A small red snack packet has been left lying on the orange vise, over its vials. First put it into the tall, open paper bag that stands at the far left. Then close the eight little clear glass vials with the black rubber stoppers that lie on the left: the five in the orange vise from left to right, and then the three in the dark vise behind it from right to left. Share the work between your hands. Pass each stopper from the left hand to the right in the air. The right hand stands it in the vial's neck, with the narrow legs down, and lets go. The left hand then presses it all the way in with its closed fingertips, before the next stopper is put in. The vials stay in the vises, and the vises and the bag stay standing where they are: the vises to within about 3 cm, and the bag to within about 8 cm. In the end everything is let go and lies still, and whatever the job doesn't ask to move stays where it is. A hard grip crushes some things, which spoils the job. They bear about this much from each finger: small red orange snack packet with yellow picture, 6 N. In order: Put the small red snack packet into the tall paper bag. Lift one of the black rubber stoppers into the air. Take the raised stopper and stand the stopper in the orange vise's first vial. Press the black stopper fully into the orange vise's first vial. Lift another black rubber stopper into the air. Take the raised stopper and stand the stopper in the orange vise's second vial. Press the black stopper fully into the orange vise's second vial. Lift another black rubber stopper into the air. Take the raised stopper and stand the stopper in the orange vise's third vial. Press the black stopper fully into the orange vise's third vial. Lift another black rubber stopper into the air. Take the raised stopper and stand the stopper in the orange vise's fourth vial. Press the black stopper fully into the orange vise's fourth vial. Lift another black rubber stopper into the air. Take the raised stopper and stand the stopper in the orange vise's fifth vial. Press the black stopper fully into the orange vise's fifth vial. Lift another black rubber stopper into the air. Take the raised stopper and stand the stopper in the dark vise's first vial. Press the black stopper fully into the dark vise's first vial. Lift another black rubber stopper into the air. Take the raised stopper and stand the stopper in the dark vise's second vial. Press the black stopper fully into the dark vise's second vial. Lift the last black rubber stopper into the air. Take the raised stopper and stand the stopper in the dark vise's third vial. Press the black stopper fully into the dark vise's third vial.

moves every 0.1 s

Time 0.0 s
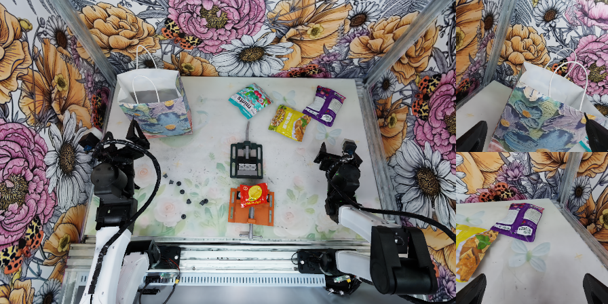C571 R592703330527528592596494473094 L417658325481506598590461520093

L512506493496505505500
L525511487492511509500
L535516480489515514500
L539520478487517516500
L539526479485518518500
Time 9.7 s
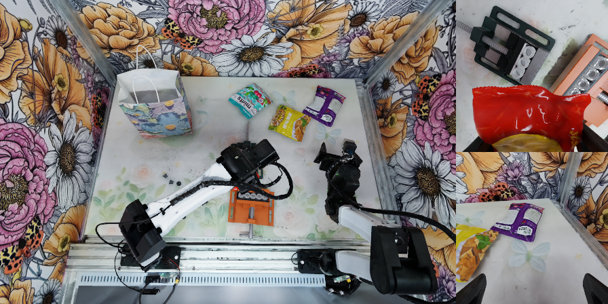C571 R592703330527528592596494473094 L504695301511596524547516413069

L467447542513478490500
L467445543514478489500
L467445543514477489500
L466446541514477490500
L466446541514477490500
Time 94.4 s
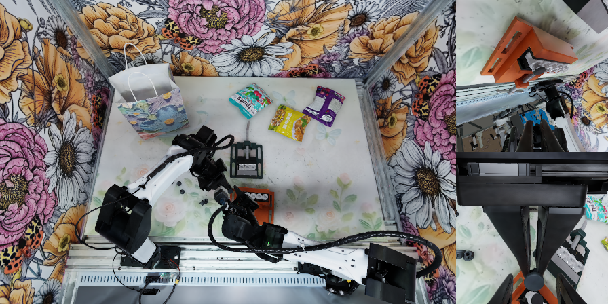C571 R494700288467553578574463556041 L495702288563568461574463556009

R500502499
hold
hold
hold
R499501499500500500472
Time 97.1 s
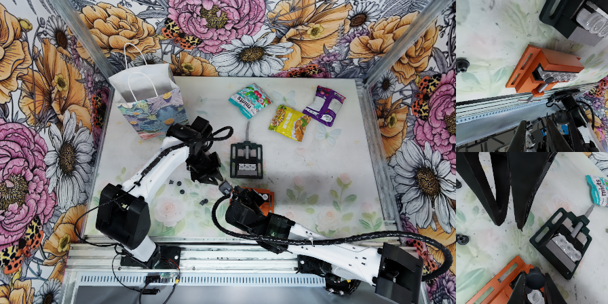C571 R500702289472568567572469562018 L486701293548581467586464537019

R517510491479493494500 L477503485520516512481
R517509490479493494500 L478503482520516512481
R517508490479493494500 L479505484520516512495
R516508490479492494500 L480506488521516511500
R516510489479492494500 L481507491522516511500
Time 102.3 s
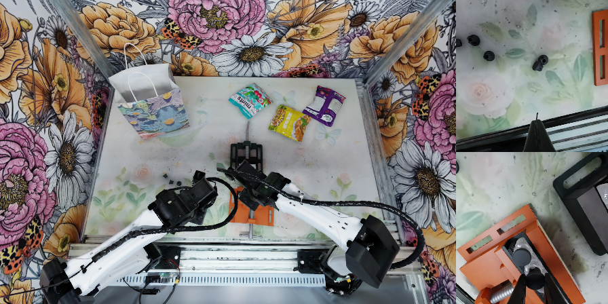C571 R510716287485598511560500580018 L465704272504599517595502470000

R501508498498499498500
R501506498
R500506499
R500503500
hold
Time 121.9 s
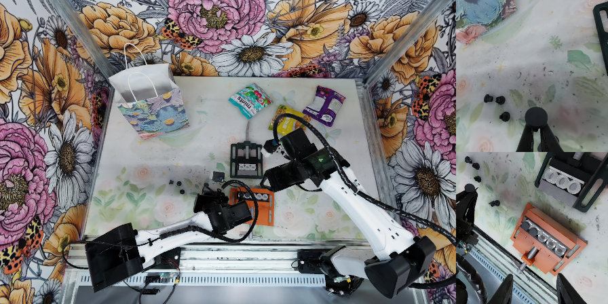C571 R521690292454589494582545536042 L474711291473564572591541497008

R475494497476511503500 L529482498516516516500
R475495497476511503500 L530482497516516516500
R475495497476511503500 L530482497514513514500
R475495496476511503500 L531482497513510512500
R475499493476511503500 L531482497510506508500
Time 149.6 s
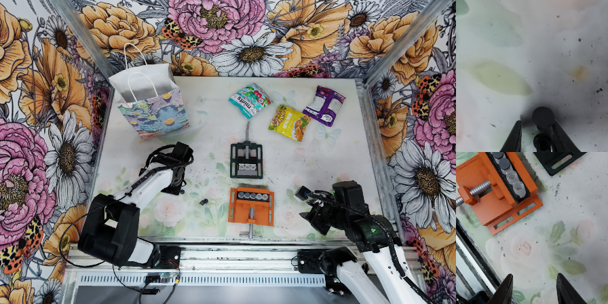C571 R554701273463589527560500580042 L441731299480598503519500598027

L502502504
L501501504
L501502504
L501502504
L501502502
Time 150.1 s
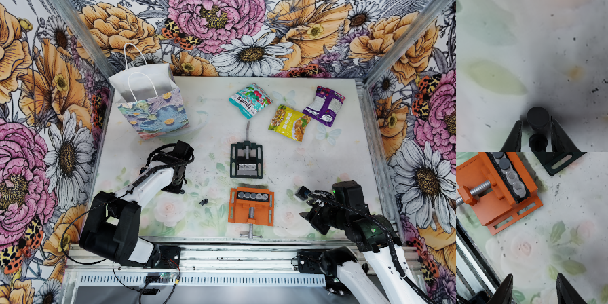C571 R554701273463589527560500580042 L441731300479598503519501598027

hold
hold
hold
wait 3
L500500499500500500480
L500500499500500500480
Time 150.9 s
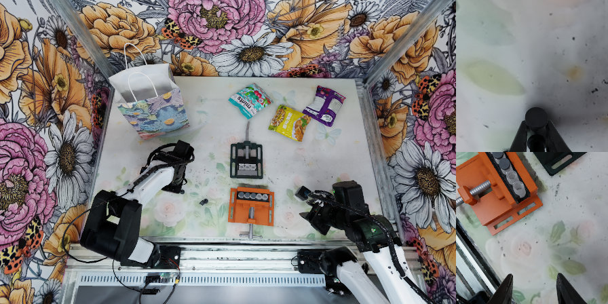C571 R554701273463589527560500580042 L441731301479598503519501598013

L500500499500500500491
hold
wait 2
L500489499
L500478499
L500470500501507504500
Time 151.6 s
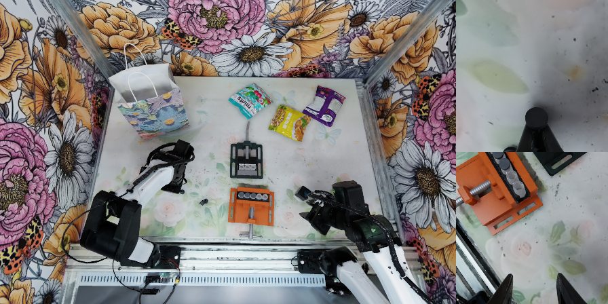C571 R554701273463589527560500580042 L441729300479598502519502598008

L500466501504514508500
R494498503496503500500 L502467499504520512500
R487496506492505501500 L505470496504523515500
R482494509489507502500 L510476496504524516500
R480493510488509502500 L513480496505524516500
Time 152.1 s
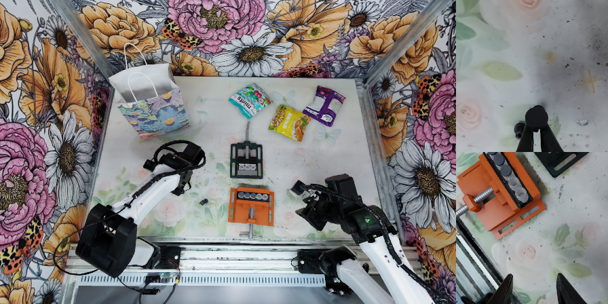C571 R550700275464591520563508577042 L445720299467594513542502591008

R481493510487510502500 L515483496505524516500
R480491509488510503500 L516484497506523515500
R481492508487510503500 L517485498506523515500
R480493505486509503500 L517485498507522515500
R478493504485509503500 L518485498507522516500
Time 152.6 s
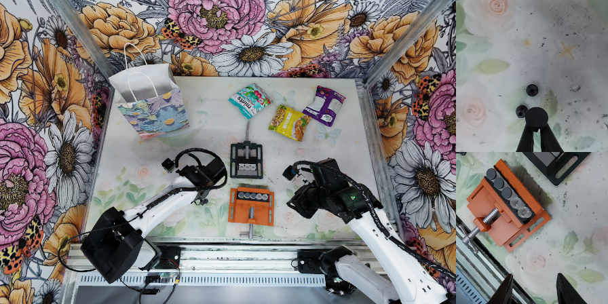C571 R543698280464593510571520568042 L454717296458586530567507574008

R477493504485509504500 L518486498506523516500
R477493503485509504500 L518487499506523517500
R477493503485509504500 L519488499506523517500
R477493502484508504500 L519489499506523517500
R477493502484508504500 L520488499506523517500
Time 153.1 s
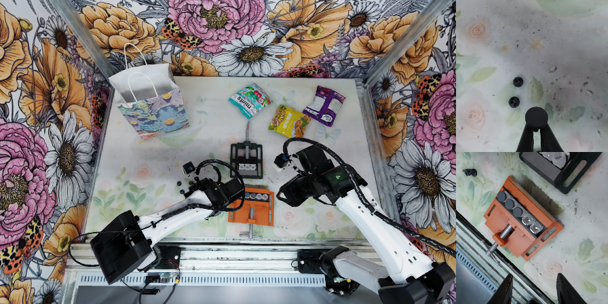C571 R535695284462592499577532555042 L463714293455575548584517552008

R477493501484508504500 L520488499506522517500
R477493500484508504500 L521487499506523517500
R477492500483508503500 L521487499506523517500
R477492500483508503500 L522487499506523517500
R477493500483508503500 L523487499506523517500
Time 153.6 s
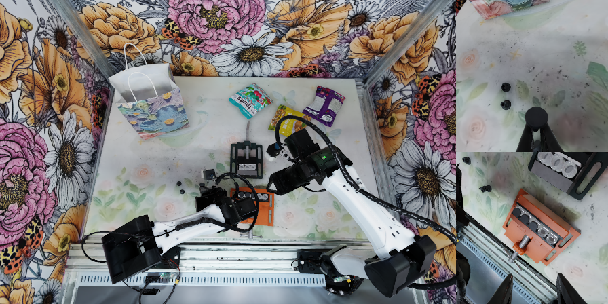C571 R527692289458590489581543540042 L472711291459564565591531527008

R478493499482508503500 L523487499506524517500
R477493499482507503500 L524487499507524517500
R477493499482507503500 L525488499507524517500
R477493499482507504500 L527489499507524516500
R478493498482508503500 L528490499507524516500
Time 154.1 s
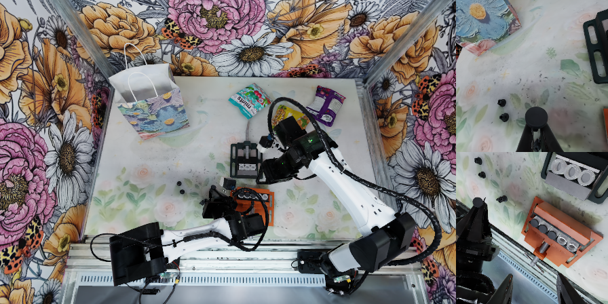C571 R518690293453586478582551524042 L480708289469553579588548502008

R477493499482508503500 L528489498507521514500
R477493499482508503500 L527490497506519513500
R476494498481507503500 L527491497505513509500
R476495497481507503500 L529490497504507504500
R477500492481507503500 L529487499503504501500
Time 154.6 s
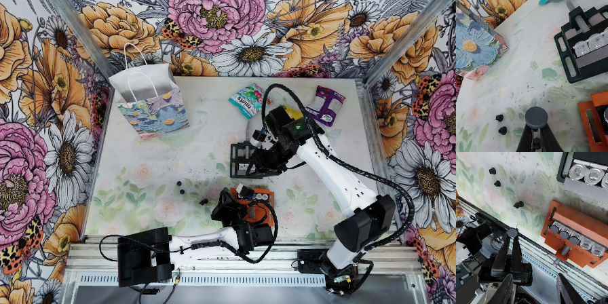C571 R510688297447579470582557507042 L491705287479547585581558488008

R479504488481507503500 L524486500503502501500
R484505487485506502500 L514488500503501501500
R487507487487505502500 L510489502
R489509488488504502500 L507489503
R490511488488504502500 L508488504
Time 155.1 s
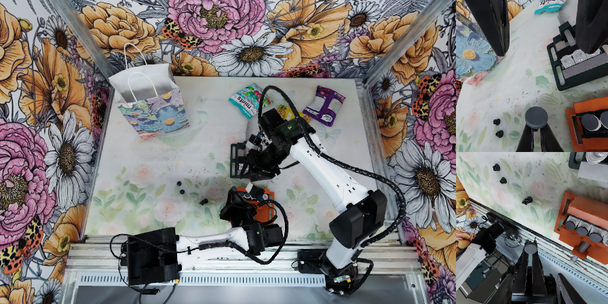C571 R506689294443574463581558493042 L496701287480547586581558488008

R490510489490503502500 L508489504
R491509490491502502500 L506492503
R492509490493500501500 L504495502502501503500
R492510491494499500500 L502497502501501503500
R492512490494498500500 L502497502
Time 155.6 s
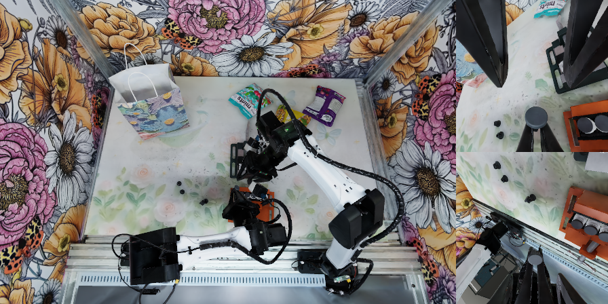C571 R503690293442572461580559488042 L498700287480547586580558487008

R493512490494498499500 L502497502
R495511491494498500500 L502497502
R496508492495499500500 L502497502
R497507493495499500500 L501498501
R498507493495499500500
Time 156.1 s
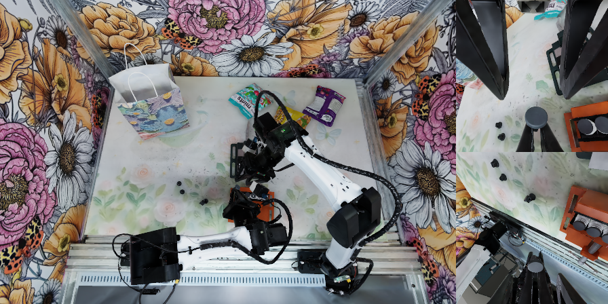C571 R502691292442571460580558488042 L498699288480546587580559487008

R498507493495499500500
R498507493495499500500
R498506494496499500500
R499504495
R499501497
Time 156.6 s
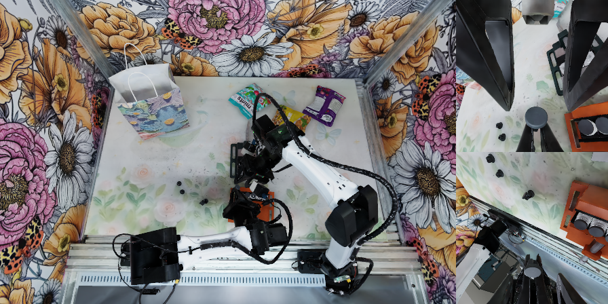C571 R502693291443570457581558486042 L498699288480545587579559487008

hold
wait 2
R498501499500499500500
R496502497500498499500
R496503496
R496504497499498499500
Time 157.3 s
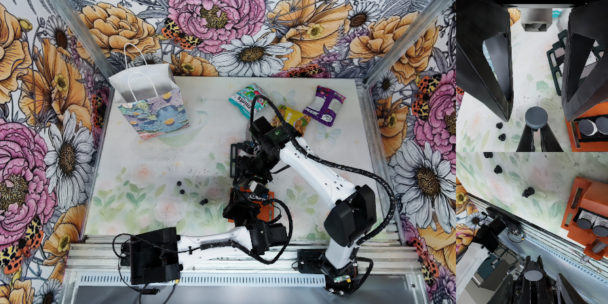C571 R501694289444569455581557487042 L498699288480545587579559487008

R496504498
R497504500499499499500
R497503500
R498501501
R499499501
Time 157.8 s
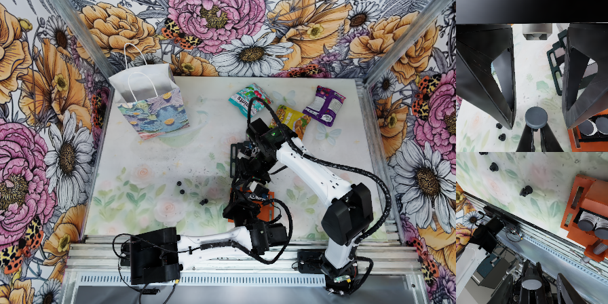C571 R500696288445569453582556487042 L498699288480545587579559487008

R499498502
R499499502
R499498502
R499499502
R499498502
R499499502
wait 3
R500500500500499500472
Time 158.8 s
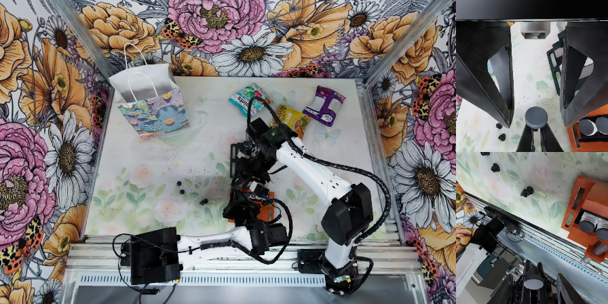C571 R499696289445569454581557487035 L498699288480545587579559487008

R500500500500499500472
R500500500500499500485
hold
hold
hold
R501500499500500500507 L500501500500500500512
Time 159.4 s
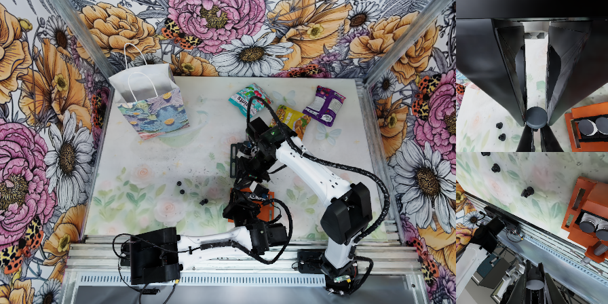C571 R499695289445569453581557488017 L498699288480545587580559488010

L500501500500500500512
L500501500500500500508
hold
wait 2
R503497500 L498501490
R506494502 L496501480
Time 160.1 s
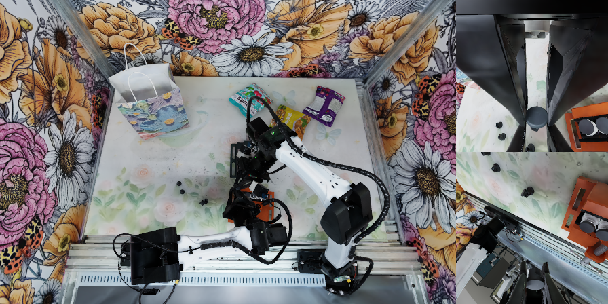C571 R499695289445569453582557488017 L498699287480545587580559488020

R512498501505494497500 L494502475493499497500
R516502500511488495500 L493503472485498494500
R520507499516483492500 L489504475479496491500
R523511500518481491500 L485501475475495488500
R524511499519479490500 L481500479474495486480
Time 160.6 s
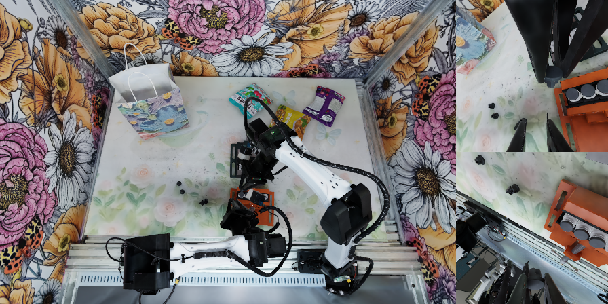C571 R504698288457578454585552507018 L497700278483560578584550480013

R524510498520478490500 L476503482472496487480
R526509498521478490500 L472509487471497489494
R527508497521479490500 L475511488471498489500
R527507499522479491500 L479512488471500488500
R525507502523479492500 L482511487471501487500
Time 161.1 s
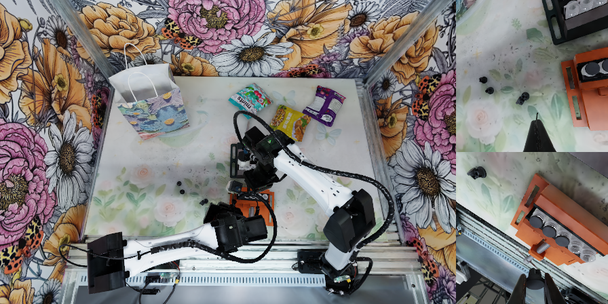C571 R513703285478590462584537539018 L485701276487583554592531475000

R524508505523478492500 L483511486472502486500
R523508506524478492500 L485509485472502486500
R520510507524479492500 L486509485472502485500
R517510508523480492500 L488508485473503485500
R511507511519485495500 L494506486480504488500
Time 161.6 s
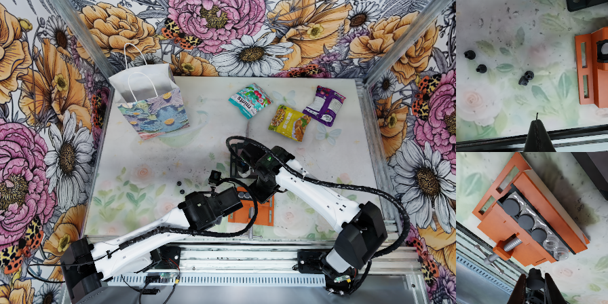C571 R520709282496598479572517567018 L476704275496597525596510475000

R507507513517487496500 L502503486487506490500
R505506512516489496500 L506501488492506493500
R503506510516489496500 L505500490495505494500
R502503509514491497500 L504499493497504495500
R501502510511494498500 L503499494498503496500
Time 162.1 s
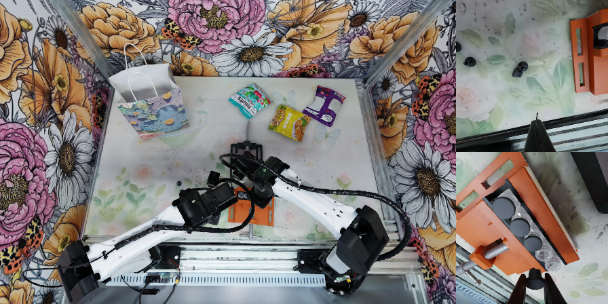C571 R521713283504599490562505578018 L476705272501598517596504471000

R501502511508497499500 L503499496499502496500
R501503510505499499500 L503499498500501497500
R501504507504500498500 L502500500
R501503506503500498500
R501503506503501498500
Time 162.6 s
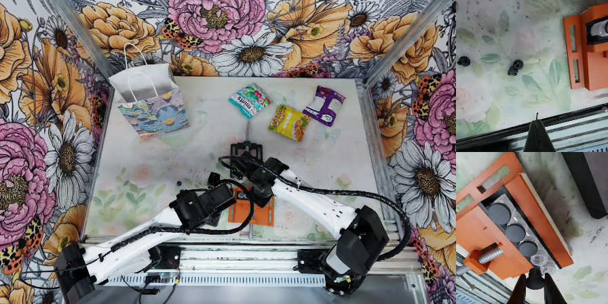C571 R521714284505600493561503580018 L477704271505599516595501469000

R501503505
R501503505
R501502505
R501502505
R501502504
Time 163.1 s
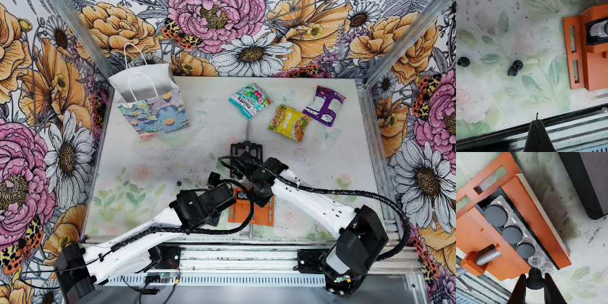C571 R521714285505600495560501580018 L477704271505599516595500469000

R501502503
R501501501
R501501500
hold
hold
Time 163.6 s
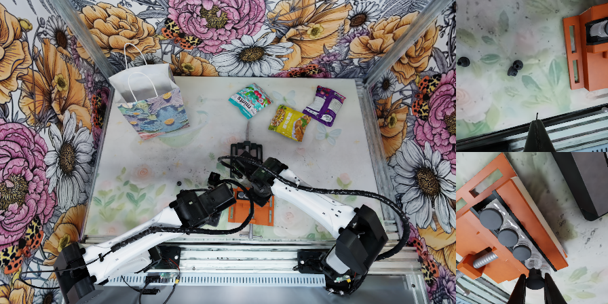C571 R521714286506600496561500579018 L477704271505599516595500469000

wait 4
R499502500499499500500
R498504500
R498504500
R497503500499499500500
R498501500
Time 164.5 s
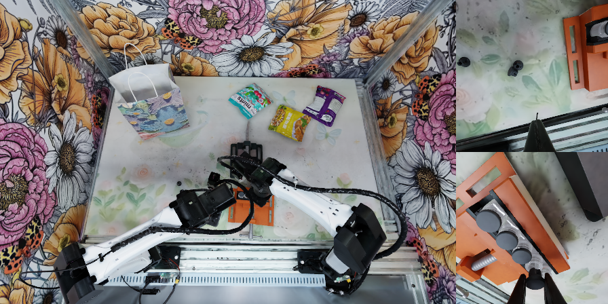C571 R521716285507600495561500579018 L477704271505598517595501469000

R498501500
hold
R498499500
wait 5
R499499501
R499499501
hold
R499499501
hold
R499498501
R498497501
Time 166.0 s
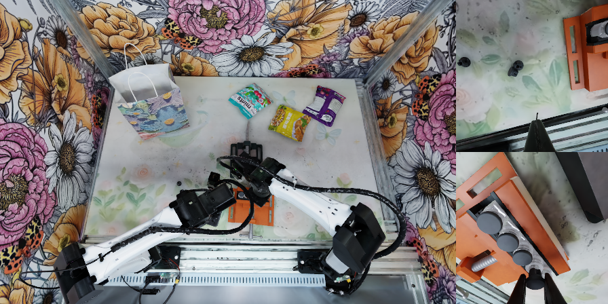C571 R521716286507600495561500580018 L477704271505598517595501469000

R499498501
R500500499
R502501498
R502501498
R502501498
R502501498
R502501498
R502501498
R502501498
R501501499
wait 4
R501502498
R502503498
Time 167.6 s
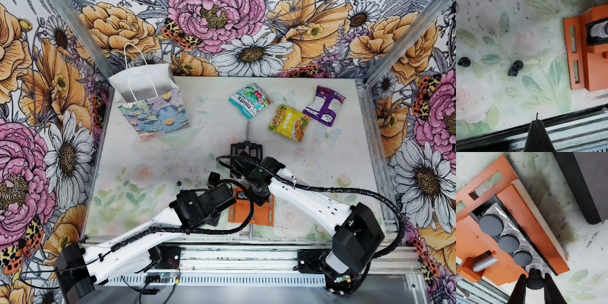C571 R520715286507600495560500580018 L477704271505598517595501469000

R502504498499500499500
R501504499
R500504500499500499500
R500505500
R500505500
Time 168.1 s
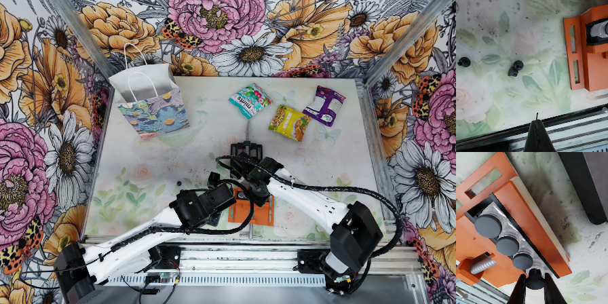C571 R521717286508599494560500580018 L477704271505598517595501469000

R500504500499500499500
R500504500
R500503500
hold
hold
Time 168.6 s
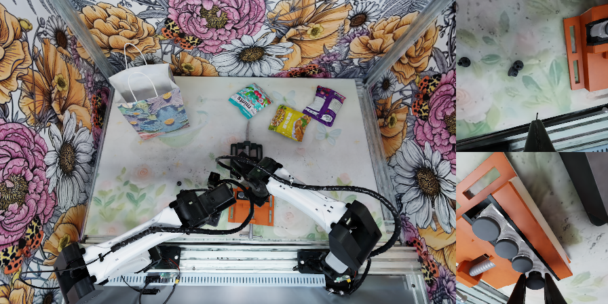C571 R521717286509599494560500580018 L477704271505598517595501469000

R500501500499500499515
R500501499499500499515
R500501500499500500509
R499497501
R498496501
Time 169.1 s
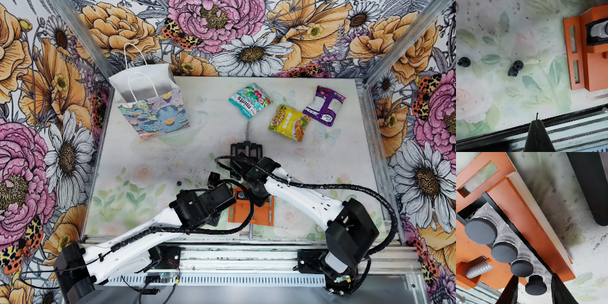C571 R521719285510599492560500580032 L477704271505598517595501469000

R498496502
R499488501503500503500
R499480502505500505500
R506467500509500510511
R513458497511500514511
R514466496509500511505
R522480495508500511500 L514501504498500500500
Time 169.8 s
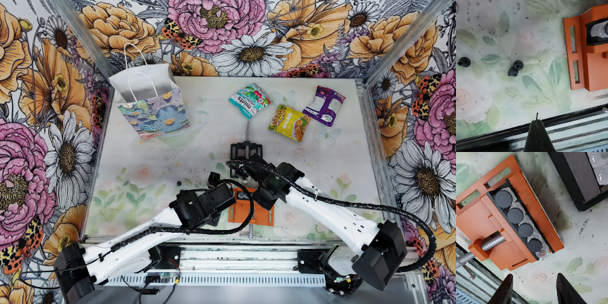C571 R523706284498600503560499580042 L477704271505598517595501469000

R531495493507500510500 L529503508497500501500
R536501490506500509500 L537503510496500501500
R533494493509500512500 L545503511496500500500
R529492496511499514500 L547502510496500498500
R528495495510499513500 L545501509496500498500
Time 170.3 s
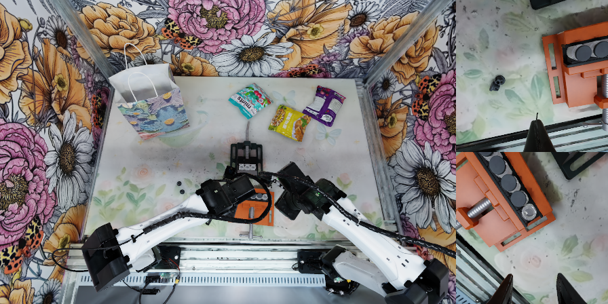C571 R540704278487599510562501579042 L490706277502599514595503469000

R530495494510498513500 L545503508495499499500
R530495493511497513500 L545505507494499499500
R528496493510497512500 L542505505493500500500
R528495492510496513500 L541506504493500501500
R527497491509495512500 L539506503493500501500
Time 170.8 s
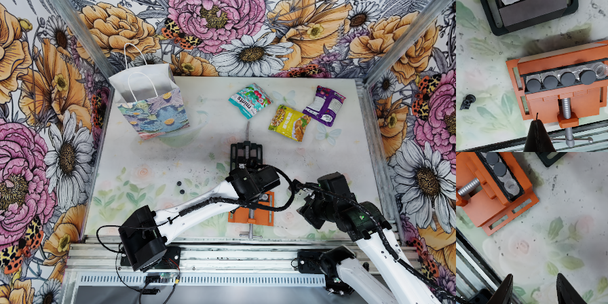C571 R554701275473594523565500576042 L506707282503599510595500470000

R526499489507495511500 L537506502493500501500
R514500490505493508500 L525506498494500502500
R502501493503492506500 L518510497494500502500
R495503495502492504500 L515512496494500502500
R495503497501495503500 L516514497494500502500
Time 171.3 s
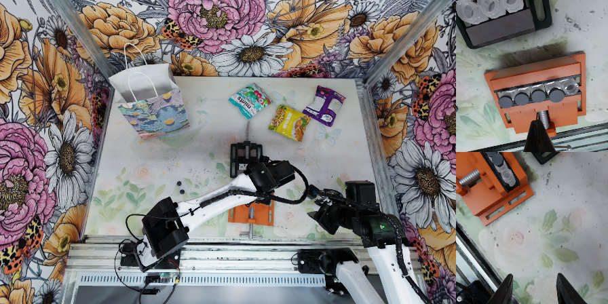C571 R560700273466590527562500578042 L516708285502600506595500470000

R496503498501497502500 L515515497495500502500
R497503499 L513513496495500501500
R498503500 L511511496496500501500
R499502501 L512510496496500501500
R499500502 L512511497496500501500
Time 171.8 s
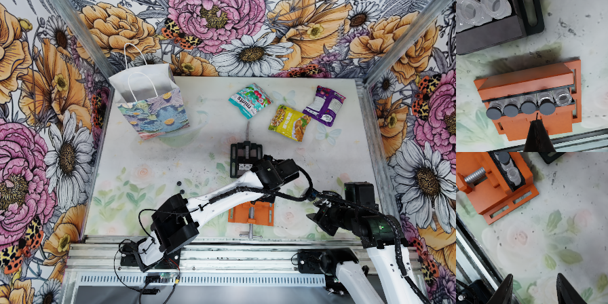C571 R559701272464590525560502580042 L519711286502600504595500470000

R499499503 L512512496496501501500
R500499502 L509511495496501501500
L507508494496501501500
L506506494496501501500
L506506494497501501500
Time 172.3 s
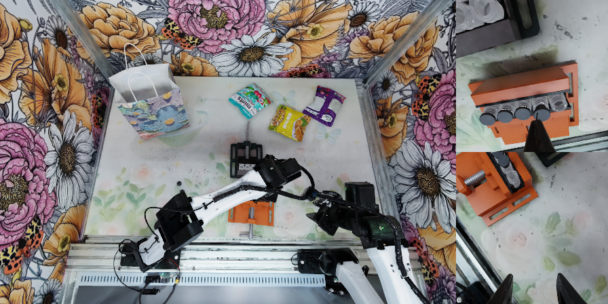C571 R559701272464589527560501580042 L520712286502600504595500470000

L505507494497501501500
L504508494497501501500
L504507494497500501500
L503503496
L502500498
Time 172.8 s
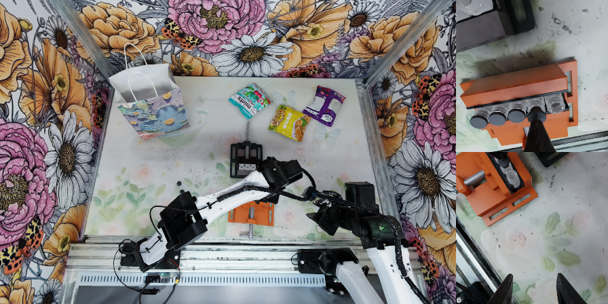C571 R559701272464589527560501580042 L522714285500600501595500469000

hold
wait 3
L500501501
L500503501
L500504501500500501500
L500506500
